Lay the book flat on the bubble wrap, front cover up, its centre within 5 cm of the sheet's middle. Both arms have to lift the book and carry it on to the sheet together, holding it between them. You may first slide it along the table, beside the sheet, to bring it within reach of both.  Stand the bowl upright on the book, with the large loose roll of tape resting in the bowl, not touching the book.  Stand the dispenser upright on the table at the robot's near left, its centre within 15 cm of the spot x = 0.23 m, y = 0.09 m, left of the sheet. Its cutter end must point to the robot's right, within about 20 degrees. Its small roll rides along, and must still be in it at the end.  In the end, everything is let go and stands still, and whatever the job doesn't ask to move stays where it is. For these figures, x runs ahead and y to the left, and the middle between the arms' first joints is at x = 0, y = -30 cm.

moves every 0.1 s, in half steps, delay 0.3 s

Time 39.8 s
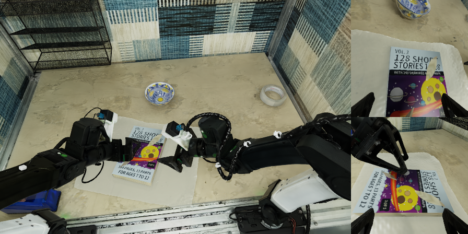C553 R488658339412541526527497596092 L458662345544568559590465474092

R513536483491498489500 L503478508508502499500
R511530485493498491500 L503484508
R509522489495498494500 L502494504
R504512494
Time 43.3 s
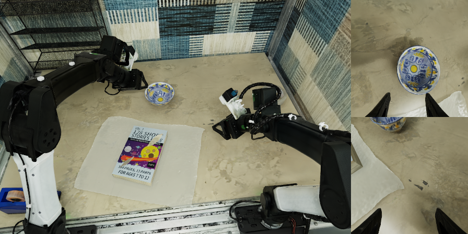C553 R539661366447569550578515561071 L466650402543580542590467472045

R579500540483528489500 L498532474484504503500
R581500539481528488495 L500528478486502501500
R583502539481530488495 L499526482488502501500
R583502539481530488495 L499524486490502501500
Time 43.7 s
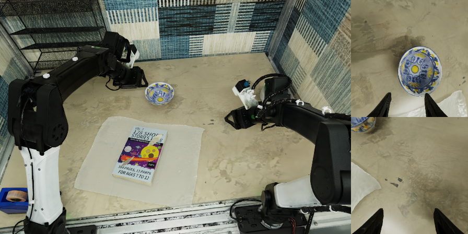C553 R553660374458575552587516547068 L466651403542583537590467472044

R583504537481530488500 L499520490492500501500
R583504537479532490495 L500512494
R585502537479534490500 L500504498
R585502535479534490500
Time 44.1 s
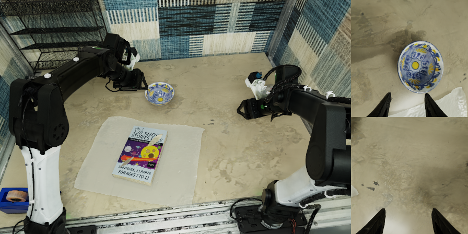C553 R565660382469580552593515533061 L466654401542585533590466473044

R585502535479534490500
R586504533479534490495
R586506533477536490495
R584506531477536492495
